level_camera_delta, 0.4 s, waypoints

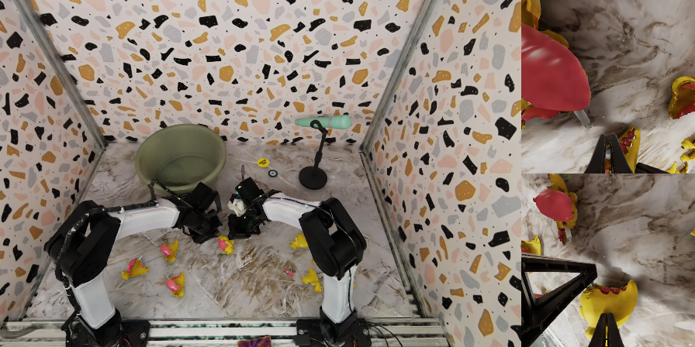R -71 829 433, -55 83 -6, 79 55 29, 1. L -121 846 452, 36 92 18, 80 -40 44, 4. Camera 876, 2 76 65, 100 -3 0

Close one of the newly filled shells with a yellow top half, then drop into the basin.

R504492500505497499501 L502500500500500499496
